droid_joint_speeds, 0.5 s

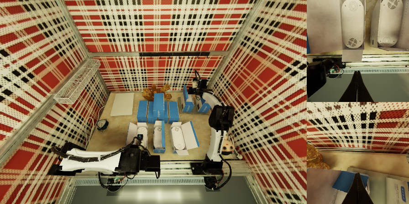R joints -3 129 111 -22 -13 0, 627 -307 153, 76 17 -62, 10 -98 -15, 0. L joints -92 70 69 -88 -17 -91, 46 127 188, 28 0 -96, -2 -100 0, 0. Camera -50 53 799, 63 0 -77, -1 -100 -1

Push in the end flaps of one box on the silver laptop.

[0.00, -0.09, -0.46, 0.37, 0.00, 0.01, 1.00, 0.01, 0.00, -0.01, 0.00, 0.00, 0.00, 1.00]
